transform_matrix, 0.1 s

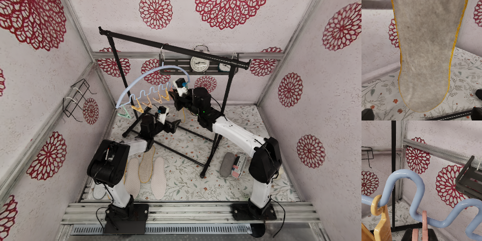R 450 88 392, 70 72 -2, 71 -69 12, 15. L 446 92 209, 73 -68 -11, -68 -73 8, 93. Camera -121 49 865, 64 0 -77, -1 -100 0
right matrix: -0.074 0.712 0.698 0.450 0.102 -0.691 0.716 0.088 0.992 0.125 -0.021 0.392; gripper: 0.015
left matrix: 0.134 -0.675 0.725 0.446 -0.020 -0.734 -0.679 0.092 0.991 0.077 -0.112 0.209; gripper: 0.093

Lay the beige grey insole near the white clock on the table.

right matrix: -0.072 0.712 0.698 0.450 0.104 -0.691 0.716 0.088 0.992 0.124 -0.024 0.392; gripper: 0.006
left matrix: 0.036 -0.699 0.714 0.443 -0.019 -0.715 -0.699 0.091 0.999 0.012 -0.039 0.224; gripper: 0.094
